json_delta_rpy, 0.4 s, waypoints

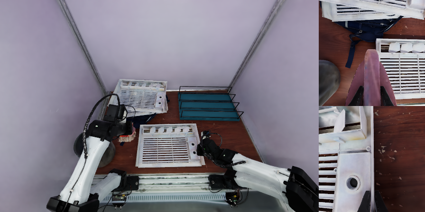R 201 -179 41, 62 15 -77, 0 -98 -19, 4. L 229 256 251, 51 -9 -86, -1 -100 10, 18. Camera -116 77 861, 63 0 -78, -1 -100 -1

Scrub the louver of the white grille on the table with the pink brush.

{"right": {"position": {"x": -0.2, "y": 0.3, "z": -0.1}, "rotation": {"roll": 0.4, "pitch": 0.0, "yaw": 0.3}, "grip": 0.00}, "left": {"position": {"x": 43.6, "y": -56.1, "z": -23.3}, "rotation": {"roll": -4.8, "pitch": -1.8, "yaw": -7.0}, "grip": 0.00}}
